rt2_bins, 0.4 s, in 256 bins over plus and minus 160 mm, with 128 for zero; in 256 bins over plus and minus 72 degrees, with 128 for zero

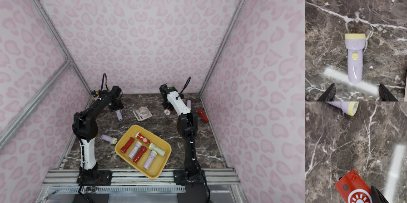R 461 -220 129, 18 -26 -95, -55 -82 12, 37. L 459 221 111, 21 8 -97, 43 -90 2, 61. Camera -98 -65 898, 63 -1 -77, -1 -100 0

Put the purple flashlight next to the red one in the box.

0 128 128 128 128 128 128 255 127 127 128 128 128 128 87
